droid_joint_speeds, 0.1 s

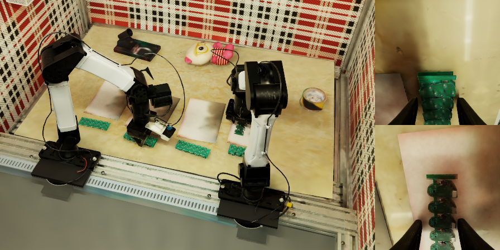R joints 18 94 48 -30 5 21, 297 -221 16, 23 -1 -97, -6 -100 0, 45. L joints -58 93 49 -46 0 40, 135 91 21, 0 1 -100, -99 13 0, 49. Camera -705 -290 1068, 66 18 -73, 26 -97 0

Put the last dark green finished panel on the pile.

[0.00, -0.02, -0.02, 0.02, 0.02, 0.03, 0.59, 0.00, 0.00, 0.00, 0.00, 0.00, 0.00, 0.47]
